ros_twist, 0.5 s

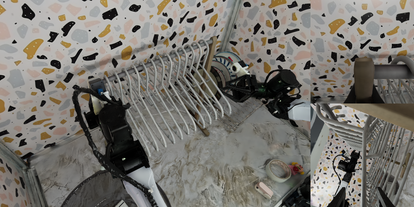R 416 -163 343, 51 84 16, 31 -1 -95, 47. L 569 250 416, 100 -7 -1, -7 -100 -1, 17. Camera 134 338 870, 52 -37 -77, -56 -83 1

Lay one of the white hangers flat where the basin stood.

right_twist: {linear: {x: 0.019, y: 0.030, z: 0.006}, angular: {x: 0.00, y: 0.01, z: 0.00}}
right_gripper: {position: 0.012}
left_twist: {linear: {x: 0.000, y: 0.000, z: 0.000}, angular: {x: 0.00, y: -0.01, z: 0.00}}
left_gripper: {position: 0.000}
